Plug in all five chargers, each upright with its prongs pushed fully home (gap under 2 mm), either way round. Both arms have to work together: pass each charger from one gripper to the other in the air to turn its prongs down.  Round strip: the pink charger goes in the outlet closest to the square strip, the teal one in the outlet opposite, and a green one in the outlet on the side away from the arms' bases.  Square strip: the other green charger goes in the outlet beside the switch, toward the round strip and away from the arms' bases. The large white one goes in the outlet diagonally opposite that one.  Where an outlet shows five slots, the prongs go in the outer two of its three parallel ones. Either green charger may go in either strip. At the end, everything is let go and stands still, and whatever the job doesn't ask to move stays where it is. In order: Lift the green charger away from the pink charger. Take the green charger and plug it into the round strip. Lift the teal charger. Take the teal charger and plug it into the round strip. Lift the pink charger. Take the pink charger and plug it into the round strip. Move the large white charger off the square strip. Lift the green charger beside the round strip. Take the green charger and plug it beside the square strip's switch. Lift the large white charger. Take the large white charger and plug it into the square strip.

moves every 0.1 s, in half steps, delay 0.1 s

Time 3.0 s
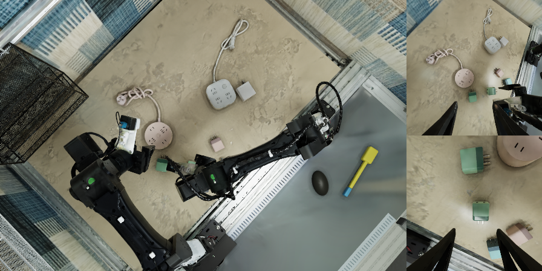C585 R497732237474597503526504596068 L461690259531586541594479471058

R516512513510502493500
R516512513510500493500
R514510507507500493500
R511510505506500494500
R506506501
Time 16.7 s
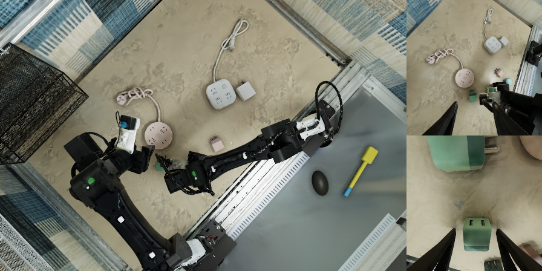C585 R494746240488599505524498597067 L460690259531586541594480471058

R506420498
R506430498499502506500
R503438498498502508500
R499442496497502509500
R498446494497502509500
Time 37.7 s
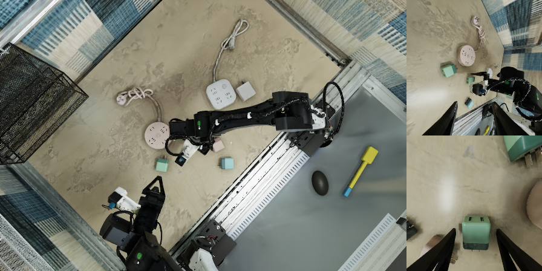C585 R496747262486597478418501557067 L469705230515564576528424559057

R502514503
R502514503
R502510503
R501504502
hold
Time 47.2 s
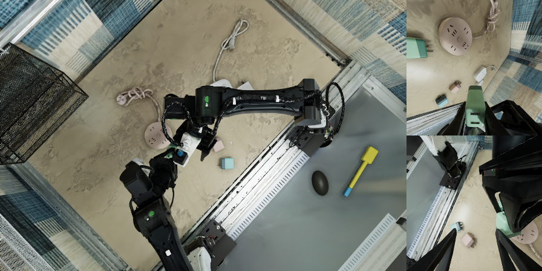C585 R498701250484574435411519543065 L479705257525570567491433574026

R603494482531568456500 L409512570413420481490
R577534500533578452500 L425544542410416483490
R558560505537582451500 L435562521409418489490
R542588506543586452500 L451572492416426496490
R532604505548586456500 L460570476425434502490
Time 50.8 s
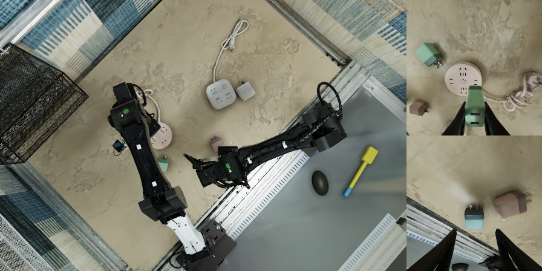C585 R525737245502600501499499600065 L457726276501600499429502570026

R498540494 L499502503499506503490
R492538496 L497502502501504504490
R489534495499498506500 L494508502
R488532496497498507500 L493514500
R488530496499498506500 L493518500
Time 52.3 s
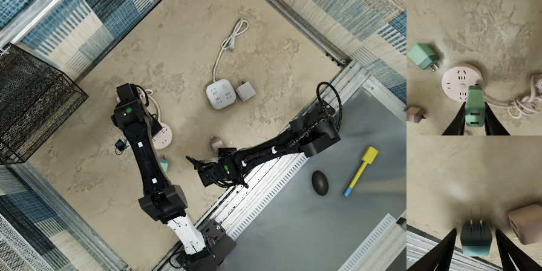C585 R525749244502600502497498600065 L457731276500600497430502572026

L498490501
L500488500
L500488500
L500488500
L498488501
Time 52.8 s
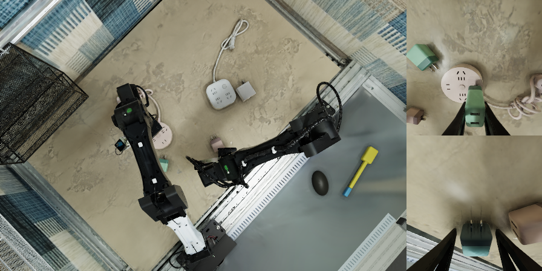C585 R525749244502600502497498600065 L457731276500600498431502572026

L500494500
hold
hold
hold
R499498498498500501460 L498502501
R499498498498500501460 L497504499
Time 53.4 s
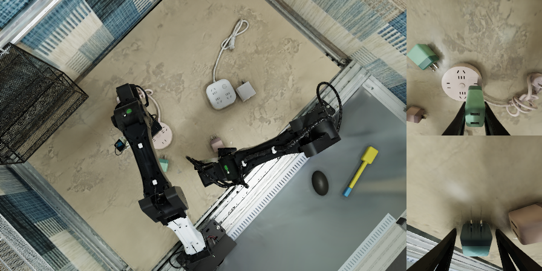C585 R525749244502600502497498600055 L457730276499600498431501572026

R500498500498500501460 L497506499
R500500500498500501462 L497508499
R500500500498500501462 L499510498
R500500500500500500462 L497512499
L498512501
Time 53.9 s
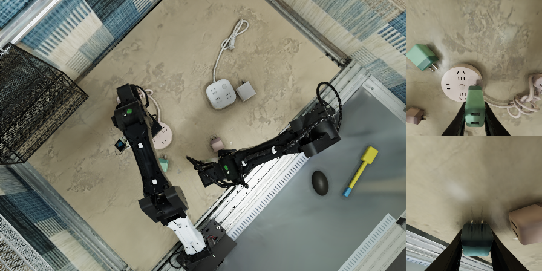C585 R525749244501600502497498600039 L457731276500600498431501572026

L497512502
L498516501
L500522500
L500528500
L500528500
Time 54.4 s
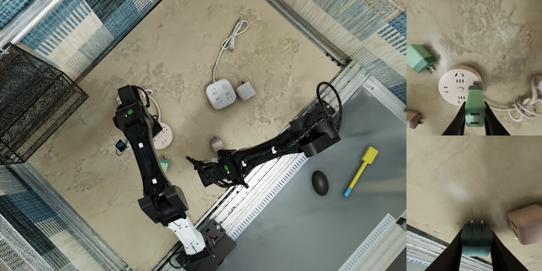C585 R525749244501600502497498600039 L457733276499600498431500572026

L500528500
L500530500
L500536500
L500540500
L500546500
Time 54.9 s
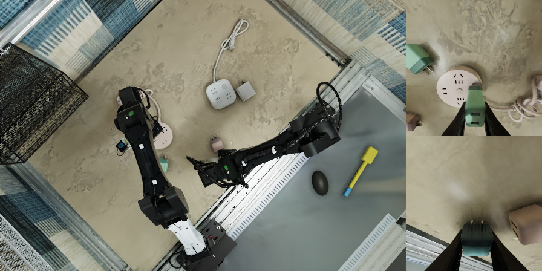C585 R525749244501600502497498600039 L457734276498600500431498572026

L500548500
L500548500495500496490
L500546500495500496490
L500546500494500494490
L502548499492500496490
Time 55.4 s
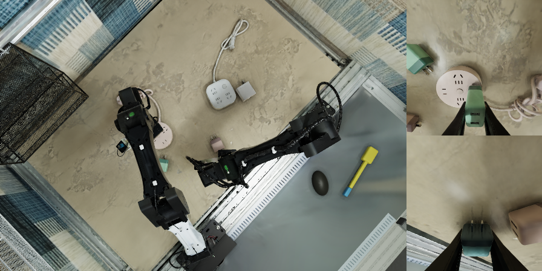C585 R525749244501600502497498600039 L457734276498600501431498572026

L502546499492500496490
L501546497492500496490
L501546497492500496490
L501544497492500496490
L501536497495500496490
L502532496495500496490
L502532496495500496490
L502532496494500494490
L502532496494500494490
L502532496495500496490
L502532496493500497490
L502532496493500497490
L502532496495500496490
L502532496495500496490
L502532496494500494490
R500480500 L501518497498498497521
R499458498 L502502499502498499521
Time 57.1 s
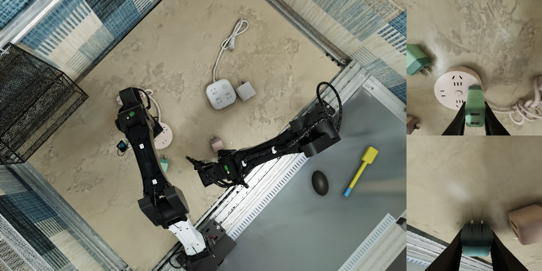C585 R525749244501600502497498600039 L457736276498600501431498572027

R499436498 L502482499502498499519
R496416498 L501442502
R492418498491510501490 L501404504506498501500
R489430498487520499490 L503386501
R473446496474546493490 L504394488503500501500
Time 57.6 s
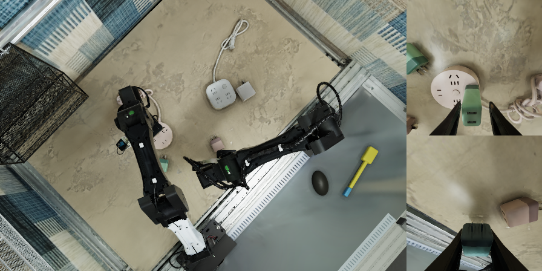C585 R524741243500600501497499600039 L456736277498600501431497572046

R457452493460568490490 L507410474
R436450494448588487490 L501412458501508502500
R427454491440596482490 L492396452508514504500
R420452491433598475490 L482374433518522512500
R418452492426598472490 L476342417528530520500
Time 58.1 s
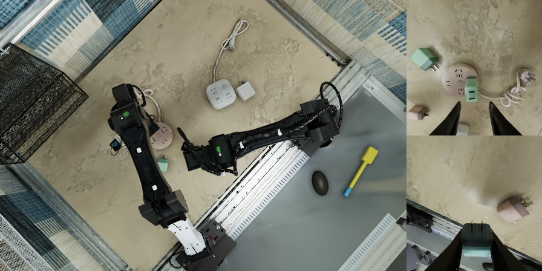C585 R512731245496597477542523588039 L455724275497600503434496575046

R412444501421596468490 L503322410538548532500
R409432507419594468490 L526320416546566541500
R404420518416588467490 L575348431545584547500
R405412527411582468490 L606372454545594550500
R417414531417570469490 L623404476542596549500
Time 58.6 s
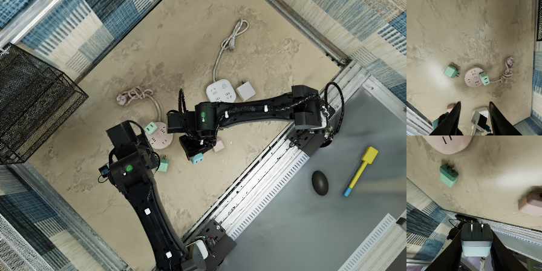C585 R494721252485581443587538531039 L461701255487597522464474590046

R428418533422558473490 L620426485540592546500
R448430523435540478490 L589446494538574540500
R459442515446528483490 L567458499535560535500
R474458500463514491490 L535468513532540527500
R483470492473506496490 L517474522528526520500
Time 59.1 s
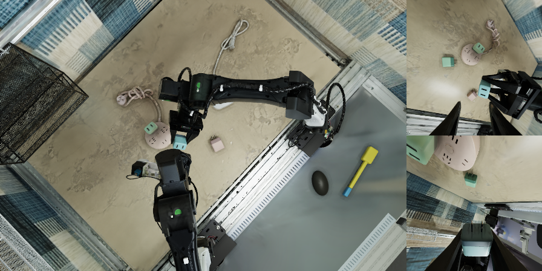C585 R484711261471562427595529487039 L483697249488590542517460590046

R487478492483500499490 L502464525524514515500
R488482493485498503490 L497456521523508513500
R489484495488498503490 L497448517523504509500
R492486496489498502490 L496452512520502508500
R492488496492498503490 L498454508519502507500
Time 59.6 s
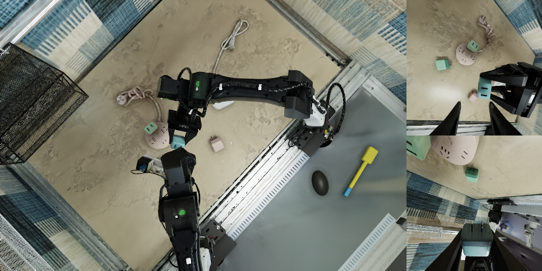C585 R483709260471556423595525482039 L485699251488587548529457586046

R493492497495498503490 L497454507519500507500
R497496499 L499458506516500506500
L498468504512500504500
L499482506507500503500
L499488506
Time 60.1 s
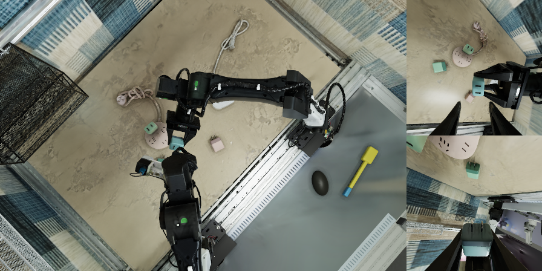C585 R482708259471554421595525482039 L485695251486583553531452582046

L498490504
L498490504
L499494503
hold
hold
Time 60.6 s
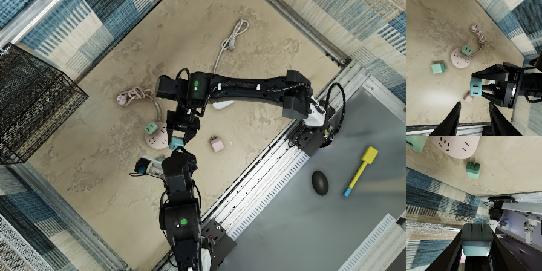C585 R482708259471554421595525482039 L485694252485582555531451582046

hold
L498512508504500495511
L498524518509502492511
L499534524508504490506
L500546522503504491500
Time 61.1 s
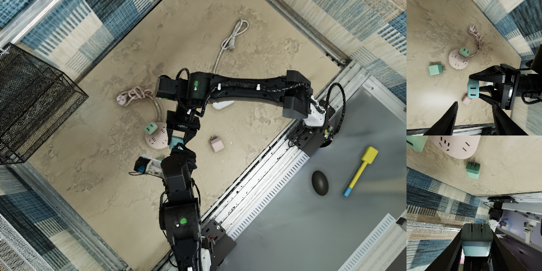C585 R482708259471554421595525482039 L484694253485581557531449580056

L501540523503504493500
L501544523499504496500
L500548522497502495500
L499550520496502493500
L499550517496502493500
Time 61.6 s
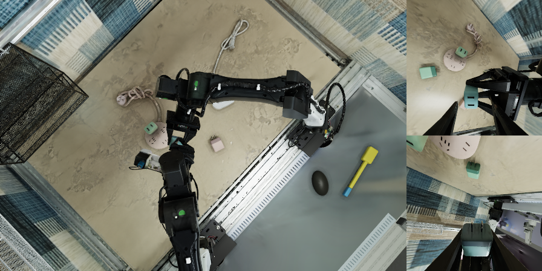C585 R482708259471553421595525482039 L484698258487579560531446578056

L501548516497502495500
L502542511495502496500
L503534505495502496500
L504528499495502496500
L505528497494502494500
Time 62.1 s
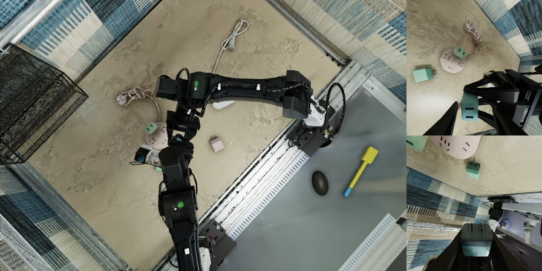C585 R482708259471553421595525482039 L483701260487579560531446578056

L505528497494502494500
L505528497494502494500
L504526495494502494500
L502518496
L501508497
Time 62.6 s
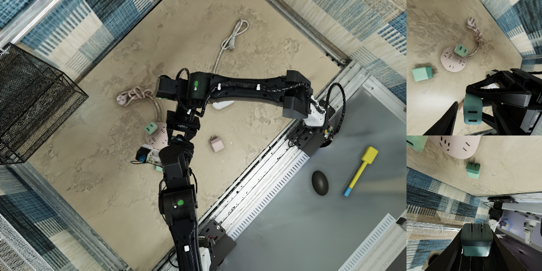C585 R482708259471553421595525482039 L483704260488580559530447579056

hold
hold
hold
hold
L500500500501500502460
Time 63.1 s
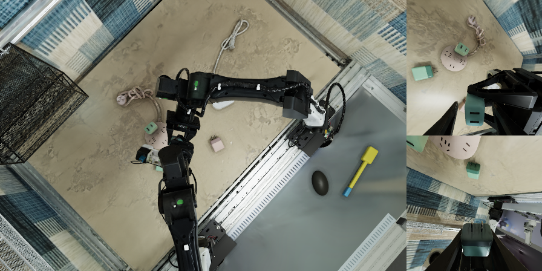C585 R482708259471554421595525482039 L484705260490581558530447579056

L500500500501500502460
L500498500501500502462
L500496500500500500475
L500496500500500500475
L500496500500500500475
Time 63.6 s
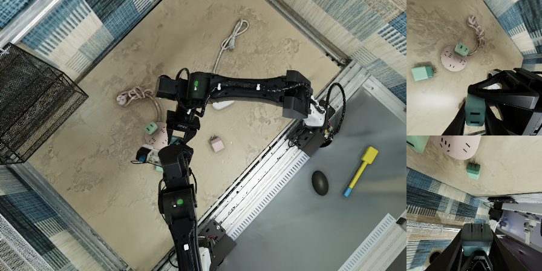C585 R482708259471554421595525482039 L484705260490581558530447579026

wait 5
R500498500500500500527
R500498500500500500527
R500498500500500500524
L500496500
L499494503
L499494503
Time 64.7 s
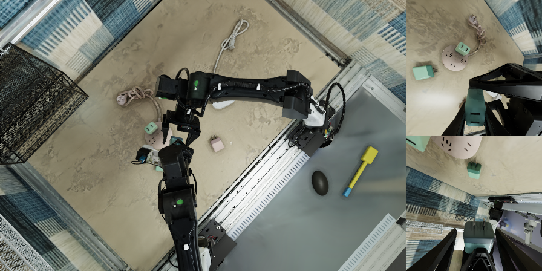C585 R481707259471554421595526482065 L484705260490581558530447580026

R507492514 L499496503
R513482530
R521470546
R529466558
R538486557507500493500 L492502506492504506490
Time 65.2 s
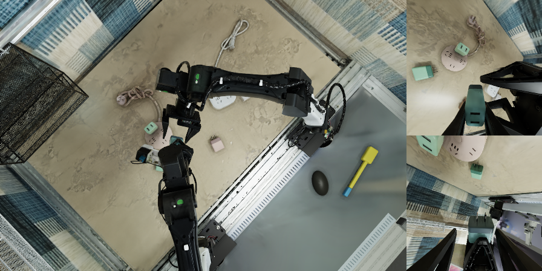C585 R482704265468554422594528481065 L484705260490581558530447579026

R546508551516500487500 L482504509483510507490
R558552555536500478500 L464512514464520512490
R569578567554502474500 L450524511449528514490
R586594554572492471500 L441544501431542512490
R600596539583484469500 L438558486420554510490
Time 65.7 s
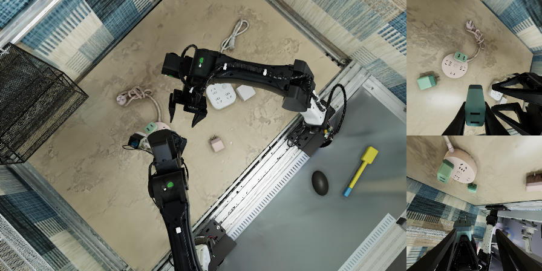C585 R488710277472569433596523483065 L477704266489587547540460583026

R604574501588468478500 L443566468419556501490
R604558462589452482500 L454568452422556494490
R601548435585440487500 L471562442433548489490
R595544433583434491500 L481554443443540487490
R577550456570442497500 L493550449459528489490
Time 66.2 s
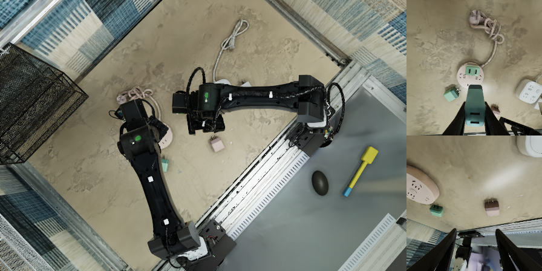C585 R507726269497595470598509518065 L463713269496599514564492576026

R561554479560452501500 L498546461470518491490
R536546507543472503500 L497554471477510494490
R519536521530486506500 L493566483482506495490
R507514524519494507500 L493572486482502495490
R506504520513496506500 L491572487485500496490
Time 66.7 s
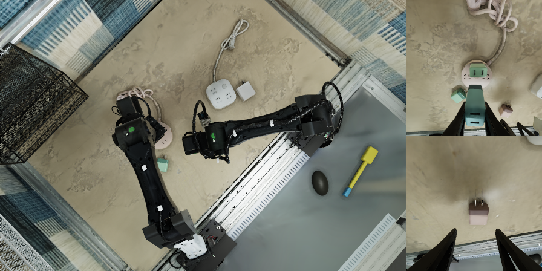C585 R516737261504600496590498544065 L461720267499600504572498569026

R507494517509498503500 L496556486488500496490
R511492517508498502500 L501538483488498496490
R514492517509498499500 L501528480489498498490
R515494516509498499500 L503526479488498496490
R514492514507500500500 L505526478488498496490
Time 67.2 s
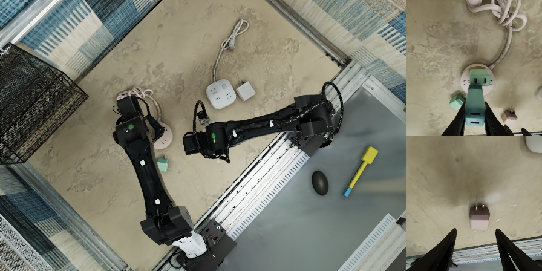C585 R515738262502600498589499545065 L460724268500600504572498569026

R511492509 L505526475485498496490
R505494504 L505526475488498496490
L505524478488498496490
L503524479488498496490
R503502498 L504524481488498496490
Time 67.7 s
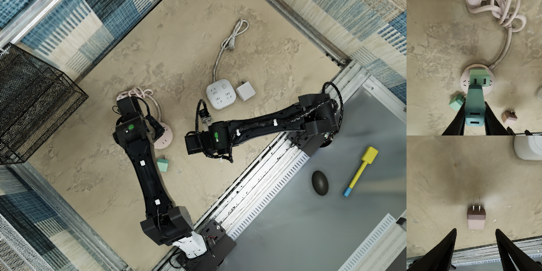C585 R516736264500600501589499545065 L460725268499600504572498569026

R503502498 L504524481488498496490
L504524481488498496490
L504522481488498496490
L504522481488498496490
L504522481488498496490
L504522481488498496490
L504522481488498496490
L504522481488498496490
R499516496499502498500 L503506486491498497490
R500530493499504498500 L502490489493498497490
R500542493 L502472489493498497490
R496550493 L503456491
R490552492 L504460485494500499490
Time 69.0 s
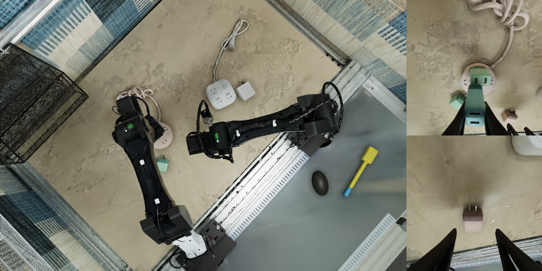C585 R518739264502600501590497544065 L460724267501600501572499569026

R488554493 L504466485497500502490
R489552495 L503488486
R489548495 L502506492499500503490
R489536495 L501514497
R489526495 L497506509509500506490
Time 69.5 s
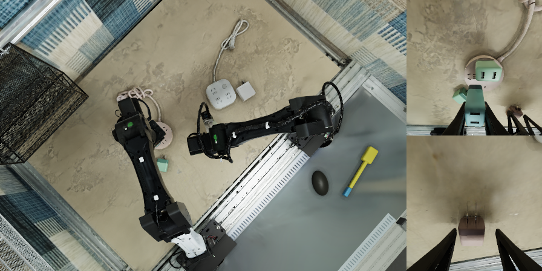C585 R518746264503600501590497544065 L461727263504600492572503569026

R489518495 L494494516513500508490
R492516496 L492480517514500507490
R495516496 L492468520514500507490
R496514498 L493466519514500507490
R498506497 L492466520514500507490
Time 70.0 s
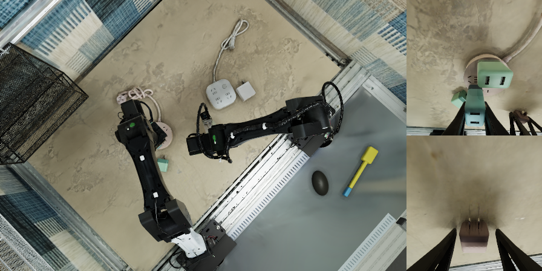C585 R517748263502600501590498544065 L462732262504600491572504569026

L493466519514500507490
L493468519514500507490
L496468515512500507490
L498474508508500504490
L501484504
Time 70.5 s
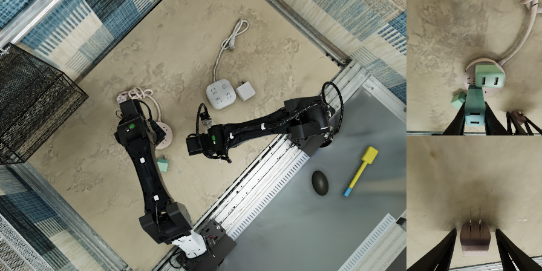C585 R517749263502600501590498544065 L460729264501600496572502569026

L502492503
L502496503
hold
hold
L501502497
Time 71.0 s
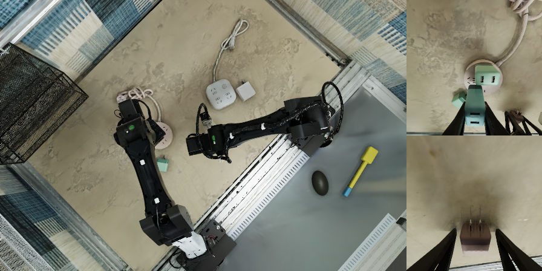C585 R517749263502600501590498544065 L460727264500600498572501570026

L502502496
L502502496
L501502497
hold
hold
hold
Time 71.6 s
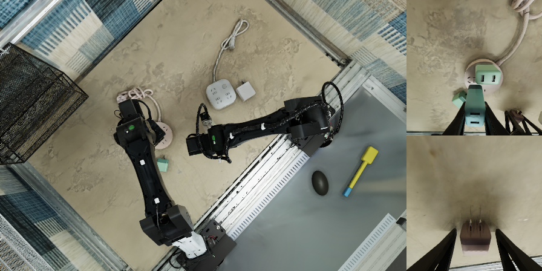C585 R517749263502600501590498544065 L460727264500600497572502570026

hold
R498500501500500500460 L496504505503502501490
R498500501500500500460 L493504507
R498500501500500500460 L493510507
R497500499501500502462 L493516507
R497500499501500502462 L492520506
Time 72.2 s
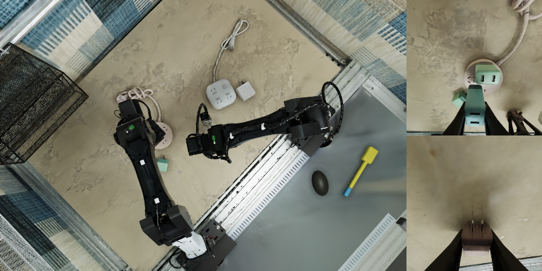C585 R517749263502600501590498544039 L460727264500600497572502570026

R498500501500500500462 L492522503
L496522501
L496522498
L495520496
L497520495
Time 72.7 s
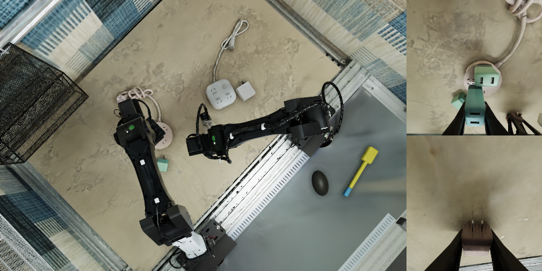C585 R517749263502600501590498544039 L460727265500600499572501570026

L497520495
L497518495
L497512499
L498508501
L500506500
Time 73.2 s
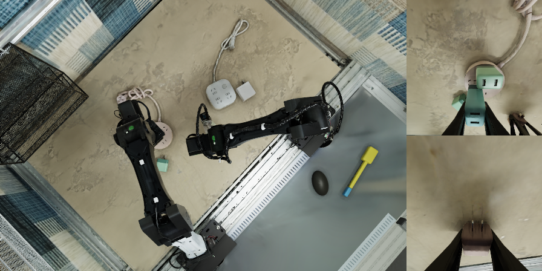C585 R517749263502600501590498544039 L459729264500600499572501569026

L502506499
L502506499
L502506499
L502506499
L502504499
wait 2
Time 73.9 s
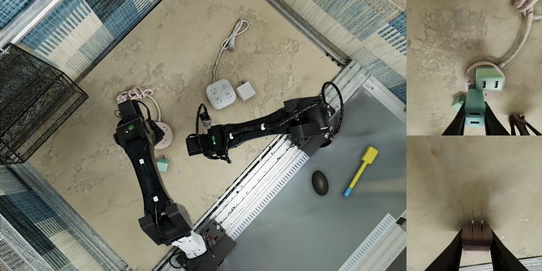C585 R516749263502600501590498544039 L459730264500600498572501569026

hold
L498502501
hold
L498504501
L498504501
L498508501
L497510499
L499512498
L499512498
L498512501
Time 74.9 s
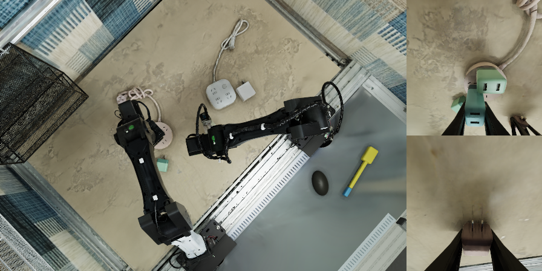C585 R516749263502600501590498544039 L459731264500600498572501569026

L498512501
L498518501
L498526501
L498534501
L498540501
L498546501
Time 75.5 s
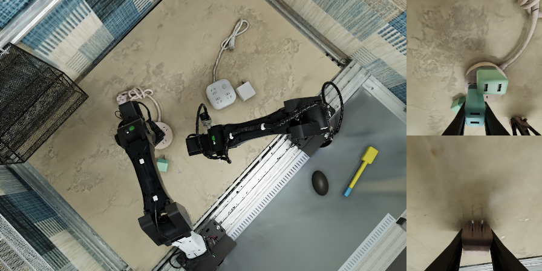C585 R516749263502600501590498544039 L459732264500600499572501569026

L499548503
L499554503
L499560503
L499564503
L499566503
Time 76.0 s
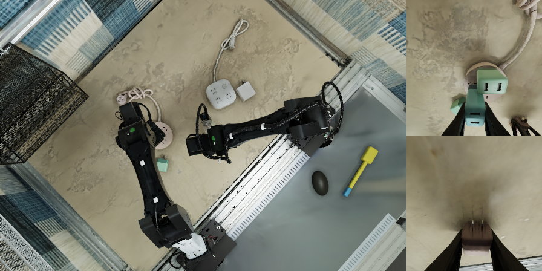C585 R516749263502600501590498544039 L459732264499600500572501569026

L499566503
L499566503
L499566503
L499566503
L499566503
L499566503
L499566503
L499566503
L499566503
L499566503
L499566503
L499566503
L499566503
L500500500500500500490
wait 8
L500500500
L500498500
L500490500
L500484500
L503482505
L507478507
L502480511500500500490
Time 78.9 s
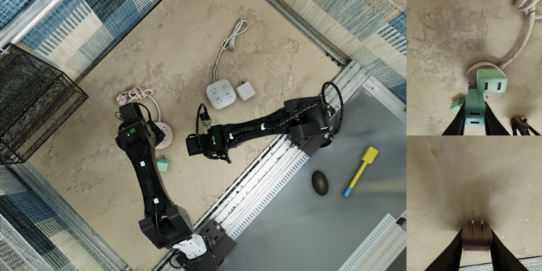C585 R516749263502600501590498544039 L459731264499600501572500569026

L499484510497500499490
L496490508
L499496503
L500496500
L498494501
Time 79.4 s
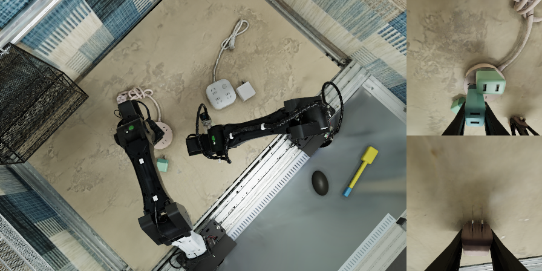C585 R516749263502600501590498544039 L459731265499600499572501569026

L498496501
L500494500
L498494501
L498494501
L498494501
L498494501
L498494501
L498494501
L498496501
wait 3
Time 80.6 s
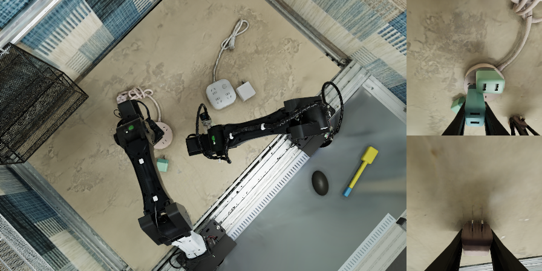C585 R516749263502600501590498544039 L458731265499600500572501569026

L500502500
L499506498
L499508498
L499512498
L499514498
L501516497
L501520494
L501522494
L499526496
L501528497
L499534498
L501536497
